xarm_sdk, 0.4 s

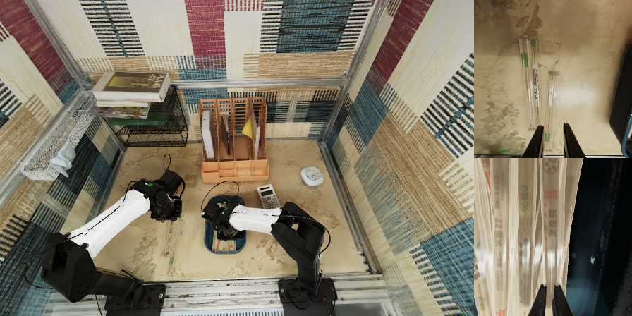R 208 -36 26, 17 -1 -99, 0 -100 1, 9. L 250 189 127, 14 0 -99, 0 -100 0, 19. Camera -112 -59 915, 63 -1 -77, -3 -100 -1
right.set_servo_cartesian([208.0, -35.5, 25.9, 179.2, -9.5, 0.0])
right.set_gripper_position(81)
left.set_servo_cartesian([250.3, 188.5, 126.5, -179.9, -8.0, 0.0])
left.set_gripper_position(173)

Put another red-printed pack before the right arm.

right.set_servo_cartesian([208.7, -37.1, 87.7, 179.4, -9.2, 0.0])
right.set_gripper_position(0)
left.set_servo_cartesian([250.3, 181.8, 125.9, -179.9, -7.6, -0.3])
left.set_gripper_position(545)
